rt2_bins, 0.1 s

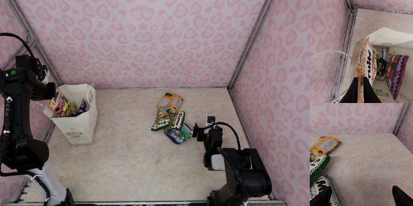R 383 -325 91, 94 -7 -32, -7 -100 1, 93. L 424 420 298, 46 18 -87, 20 -98 -9, 11. Camera -116 -66 880, 64 1 -77, -1 -100 -1

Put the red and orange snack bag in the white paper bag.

0 128 128 128 128 128 128 0 129 128 128 128 128 128 232
